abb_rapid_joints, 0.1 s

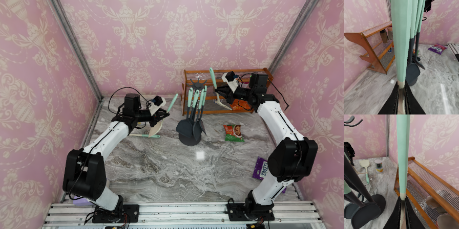R joints 0 100 93 -21 -50 -35, 481 -178 316, 58 76 -30, 82 -54 20, 9. L joints -13 90 68 -7 51 29, 384 76 249, 35 -88 -31, -94 -34 -9, 11. Camera -121 60 857, 63 -1 -77, -1 -100 1
T_ROB_R: MoveAbsJ [0.0,100.2,93.4,-20.9,-49.6,-35.0], vmax, fine, tool0;
T_ROB_R: g_MoveTo 8.8;
T_ROB_L: MoveAbsJ [-13.3,90.0,67.6,-7.3,50.7,29.1], vmax, fine, tool0;
T_ROB_L: g_MoveTo 11.2;

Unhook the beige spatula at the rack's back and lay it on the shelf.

T_ROB_R: MoveAbsJ [2.4,98.1,98.7,-29.9,-37.9,-39.4], vmax, fine, tool0;
T_ROB_R: g_MoveTo 0.4;
T_ROB_L: MoveAbsJ [-11.6,86.7,64.9,-19.3,43.8,40.1], vmax, fine, tool0;
T_ROB_L: g_MoveTo 0.0;
